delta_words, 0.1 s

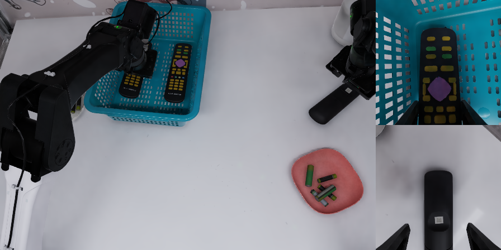R 381 671 470, 26 95 19, 62 -1 -79, 72. L -160 687 552, -11 87 48, 96 21 -16, 49. Camera 724, -3 88 47, 100 3 0

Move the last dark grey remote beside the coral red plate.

R left 1 down 17 near 1 tipaway 0 open 1 L close 42
